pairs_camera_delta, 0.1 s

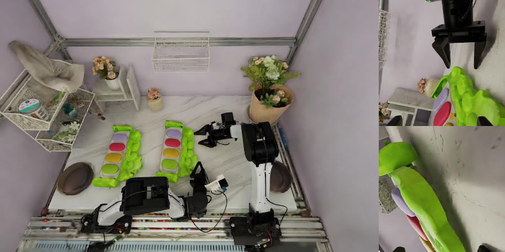R 49 64 1018, -91 18 38, 36 80 48, 61. L 52 187 852, 9 -79 61, 28 61 75, 61. Camera 894, -1 -59 -81

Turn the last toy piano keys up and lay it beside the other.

R: position x=+29 y=-33 z=-21 rotation rx=+8.3 ry=+1.4 rz=-0.5 grip=+1 | L: rotation rx=+0.0 ry=-0.1 rz=+0.1 grip=+1
